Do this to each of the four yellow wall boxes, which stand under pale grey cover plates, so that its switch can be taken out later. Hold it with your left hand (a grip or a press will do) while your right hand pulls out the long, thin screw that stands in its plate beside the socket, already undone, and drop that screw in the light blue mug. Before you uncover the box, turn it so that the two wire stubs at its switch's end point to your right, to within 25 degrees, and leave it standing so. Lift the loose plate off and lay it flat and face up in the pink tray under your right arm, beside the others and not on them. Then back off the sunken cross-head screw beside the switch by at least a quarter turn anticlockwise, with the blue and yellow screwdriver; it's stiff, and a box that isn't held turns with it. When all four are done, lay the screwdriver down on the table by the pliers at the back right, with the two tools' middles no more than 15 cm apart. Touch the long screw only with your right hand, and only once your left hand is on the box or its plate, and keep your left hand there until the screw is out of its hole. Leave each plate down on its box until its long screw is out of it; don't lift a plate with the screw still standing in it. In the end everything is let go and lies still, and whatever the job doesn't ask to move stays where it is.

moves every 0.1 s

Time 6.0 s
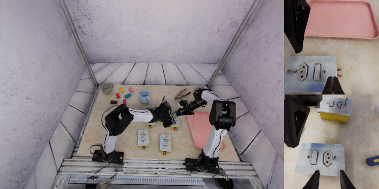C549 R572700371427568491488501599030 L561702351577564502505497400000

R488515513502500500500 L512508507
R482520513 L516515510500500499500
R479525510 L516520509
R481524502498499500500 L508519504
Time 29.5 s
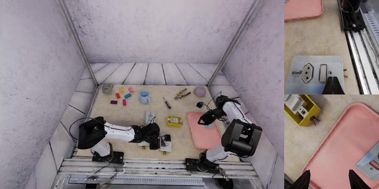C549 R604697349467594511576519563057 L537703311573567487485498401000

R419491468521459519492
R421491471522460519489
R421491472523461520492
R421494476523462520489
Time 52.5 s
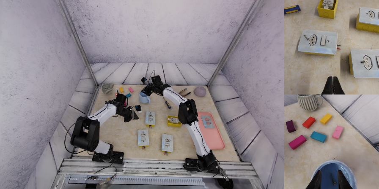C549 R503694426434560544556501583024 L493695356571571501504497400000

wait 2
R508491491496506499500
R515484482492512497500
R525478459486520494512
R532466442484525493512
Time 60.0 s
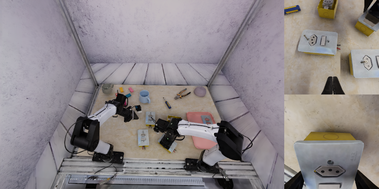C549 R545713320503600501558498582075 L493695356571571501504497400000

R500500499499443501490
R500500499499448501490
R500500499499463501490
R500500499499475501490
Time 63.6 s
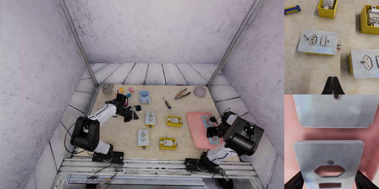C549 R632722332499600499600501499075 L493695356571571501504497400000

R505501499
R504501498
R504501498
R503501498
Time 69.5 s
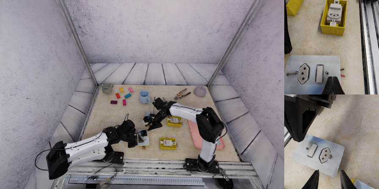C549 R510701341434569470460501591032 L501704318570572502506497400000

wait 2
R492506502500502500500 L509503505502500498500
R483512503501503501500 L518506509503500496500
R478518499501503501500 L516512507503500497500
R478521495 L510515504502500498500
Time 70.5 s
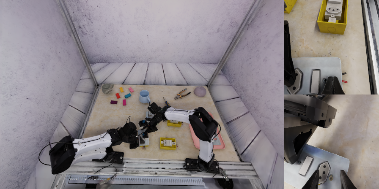C549 R502709338434568469459502591032 L504710318571571502505497400000

R498503503 L497506501
R498502503 L497506500
R499502502 L497506501
R499502502 L496507501
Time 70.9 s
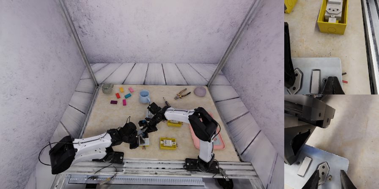C549 R502709338434569470460502592032 L504710318571570502505498400000

R499502502 L496506501
R499502501 L497505500
L497505500
L497505500
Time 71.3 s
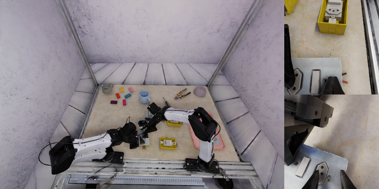C549 R501709338434570471461502592032 L504710318571570502505498400000

L497504500
L497504500
L497504500
R500499500500500500468 L497504500
R500499500500500500468 L497504500
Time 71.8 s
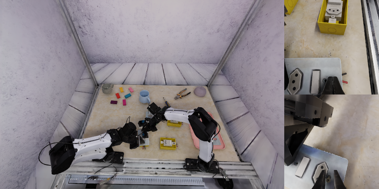C549 R501709338434570471461502592008 L504710318571570502505498400000

R500499500500500500488 L497504500
L497504500
L497504500
L497504500
R500498499 L497504499
R501496499 L497504500
R501494499 L497504500
R501493499 L497504500
R501491499 L497504499
R501489499 L497504500
R500487500 L497504500
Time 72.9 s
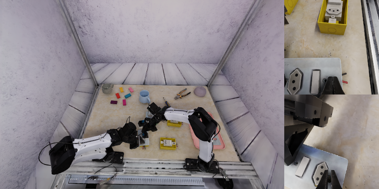C549 R502709338435570471461502592004 L504710318571570502505498400000

R499485500 L497504499
R499486500 L497504500
R500488500 L497504500
R500489500 L497504500
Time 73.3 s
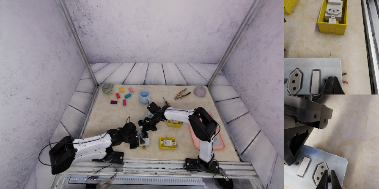C549 R501708338435570470461503592004 L504710318571570502505498400000

R500489500 L497504499
R500489500 L497504500
R500489500 L497504500
R500490500 L497504500
R500491500 L497504500
R499493500 L497504500
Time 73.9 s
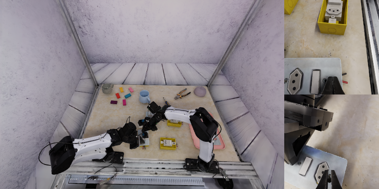C549 R502707338435570470461503592004 L504710318571570502505498400000

R499496500 L497504499
R498498501 L497504500
R498499501 L497504500
R498499501 L497504500
R498499501 L497504500
R498499501 L497504499
R498499501 L497504500
R498499501 L497504499
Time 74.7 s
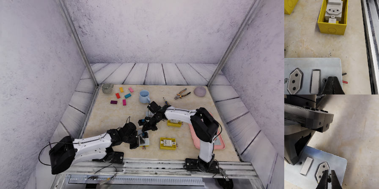C549 R502706338435570471461502592004 L504710318571570502505498400000

L497503500
L497504500
L497504499
L497504499
L497504500
R503493500499501499497 L497504500
R506484502497502498497 L497504499
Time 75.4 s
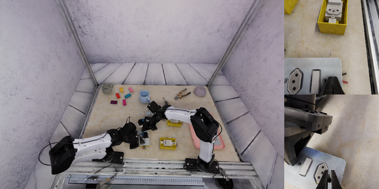C549 R501705339435570471461502592004 L504710318571570502505498400000

R506474522498511498497 L497504499
R506466543498520499497 L497504500
R507470564499528500497 L493495496498501503500
R510478578499533499497 L490486492497502505500
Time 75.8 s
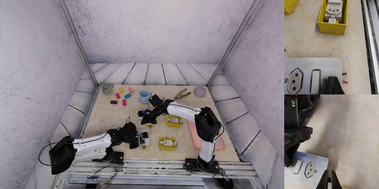C549 R501694350428567482476501597004 L503710318571571502505498400000

R511489584499535498497 L488468493499507504500
R510498587498536497497 L489452494501511501500
R509507589497536497496 L485442518503512495500
R511513590496537496496 L479440536502512490500
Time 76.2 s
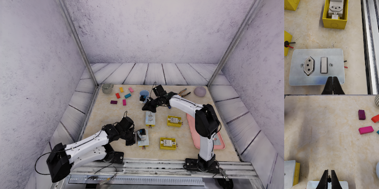C549 R503688375425566506508501600004 L496701323565576503506498400000

R513512590496537496497 L471456552502512490500
R513508591497538497497 L471471553502517491500
R513510592499538498497 L474480554504520490500
R514516591499537498496 L475481561508520489500
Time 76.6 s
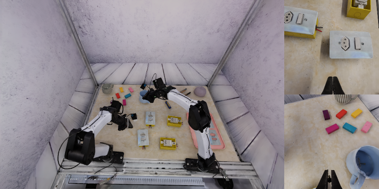C549 R503686400430566529539502592004 L482699344563577494505489401000

R514525583499534498497 L477479563510516489500
R514531575498530497497 L479480564510512490500
R513530556498523497496 L487481551509507491500
R511525542499516498497 L493482541507504491500
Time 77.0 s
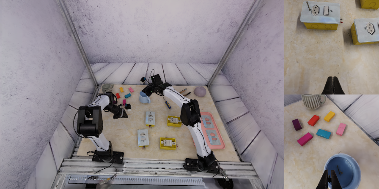C549 R503689420438565544559502581004 L472700363565576492496492400000

R512521524499511497497 L501481524506502492500
R511518516499508497496 L506481515505501492500
R512517513499507497496 L508481509505501492500
R511517512499506497497 L509481509505500492500
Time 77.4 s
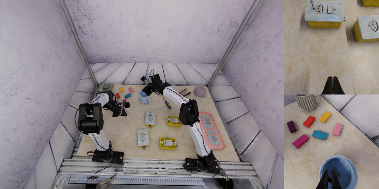C549 R504690422439565546562502579004 L471700365565576491495493400000

R511517512499506497496 L509481510505500492500
R511517512499506497497 L509481510505500492500
R510516510499505497496 L508483509505500493500
R507512507500503498497 L506488506503500495500
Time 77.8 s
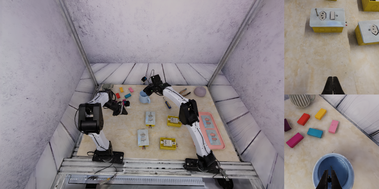C549 R506694424443567548565502576004 L472696367568573493494496400000

R503505504 L504493503502500496500
L502496501
R498498500 L501498501
R498499499
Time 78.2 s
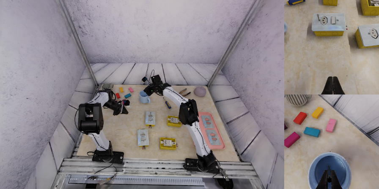C549 R507694425444567549566501575004 L473695368571571494494497400000

R498499499
R498500498
R499501498
R499501498
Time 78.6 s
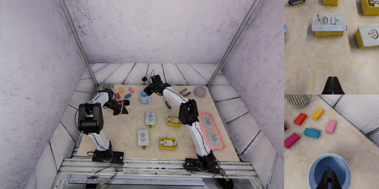C549 R507694425443566549566500575004 L473695368571571494494497400000

R500501498
hold
hold
R499497499
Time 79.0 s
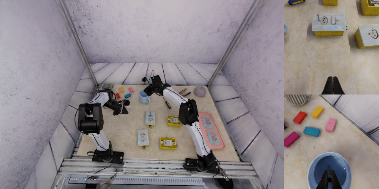C549 R507695425444567549566501575004 L473695368571571494494497400000

R499497499
R499497500
R500497500
R500497500
R500497500
R499497500500500500521
R499497499500500500521
R499497500500500500517
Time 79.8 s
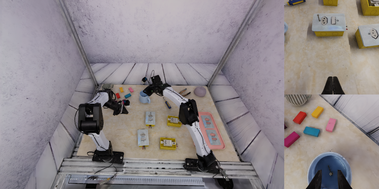C549 R507695425444567549566501575024 L473695368571571494494497400000

R500497500
R500497500
R500497500
R500497500
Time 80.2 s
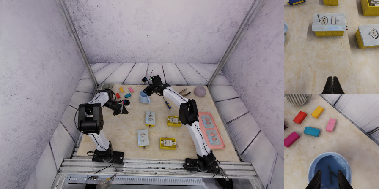C549 R507695425444567549566501575024 L473695368571571494494497400000

R500498501
R505496487494507497505
R509494473488514494505
R511492445482521491513
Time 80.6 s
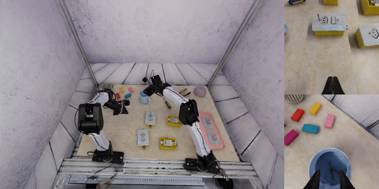C549 R509695422449572548571504570031 L473695368570571494494497400000

R507487421479525489510
R503493406478526489515
R502503406478527489510
R507519408477528487516
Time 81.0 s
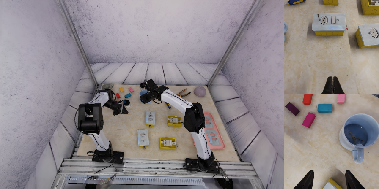C549 R504690393463584539583510555051 L473695368570571494494497400000

R512529411475530485511
R514529410475530484515
R514523407475529485510
R515517405476528485515
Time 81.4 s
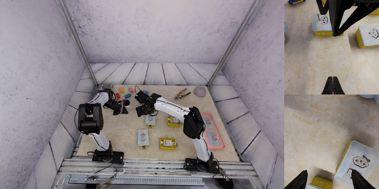C549 R502697364482596522594510533070 L473695368570571494494497400000

R516513404477528484510
R515512411479525484514
R514513416480522484509
R513512437485516487508
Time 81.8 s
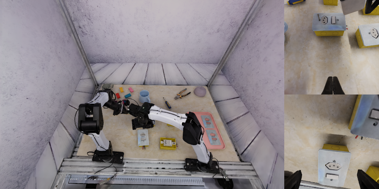C549 R500699338495600505599505513086 L473695368570571494494497400000

R512511455489510490500
R513510476494506492500
R513509487496504493500
R514508492497503493500
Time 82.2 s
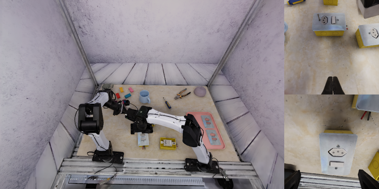C549 R499700331496600500600504508089 L473695368570571494494497400000

R514507493498502493500
R514507494498501493500
R513507495499501493500
R512507495499501494500
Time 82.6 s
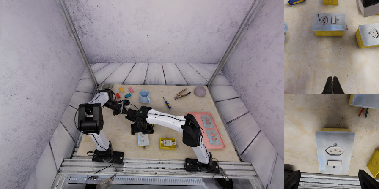C549 R501700330499600499600501506089 L473695368570571494494497400000

R509506497500500495500
R505504499500500497500
hold
hold
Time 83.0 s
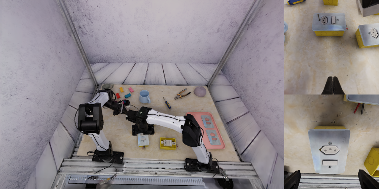C549 R503701329502600498600498506089 L473695368570571494494497400000

hold
hold
hold
hold
R495508501501500502500
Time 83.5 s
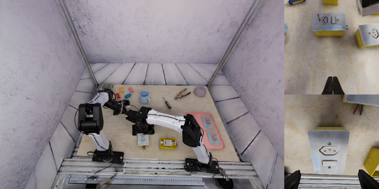C549 R503701329502600498600498506089 L473695368570571494494497400000

R492516502502499503500
R493525501502499503500
R494529501
R496527500500500501500
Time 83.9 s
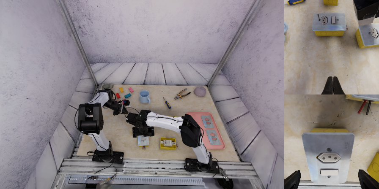C549 R503708328503600499600498507089 L473695368570571494494497400000

R498524500500500500500
R498516501
R499511500
R498506501
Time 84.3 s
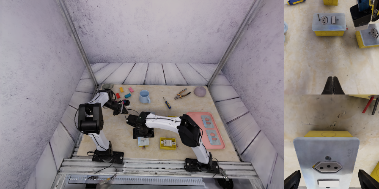C549 R503712328503600498600497507089 L473695368570571494494497400000

R497504501
R498504500
R499504500
R500503500
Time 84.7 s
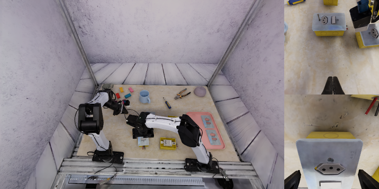C549 R503713328502600499600498507089 L473695368570571494494497400000

R500502500
hold
hold
hold
hold
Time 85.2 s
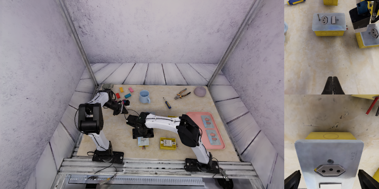C549 R503713328502600499600498507089 L473695368570571494494497400000

R500500500500500500474
R500500500500500500474
R500500500500500500486
R500500500500500500488
